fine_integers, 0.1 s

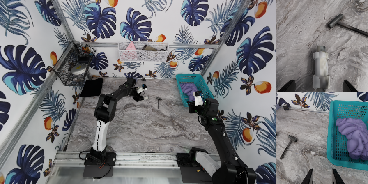R 330 -311 205, 86 12 -50, 15 -99 1, 27. L 478 31 73, 26 -64 -72, -93 -36 -2, 66. Camera -125 63 881, 63 0 -78, 1 -100 1
32974,-31068,20457,-26574,-2042,-15374,2719,47818,3140,7276,21297,-14729,8689,6647

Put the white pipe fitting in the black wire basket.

32983,-31075,20434,-26592,-2030,-15350,2794,47739,3354,6334,21204,-14636,8415,6724
